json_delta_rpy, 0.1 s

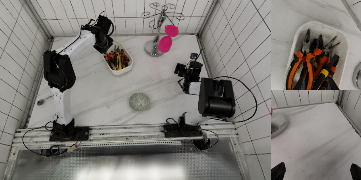R 372 -371 97, 89 -18 -42, -22 -98 -4, 94. L 483 113 152, 48 -3 -88, 63 -68 37, 31. Camera -183 -34 845, 47 -2 -88, -4 -100 1

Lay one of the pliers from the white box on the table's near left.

{"left": {"position": {"x": -0.6, "y": -2.6, "z": -0.4}, "rotation": {"roll": -0.6, "pitch": 0.9, "yaw": 0.4}}}
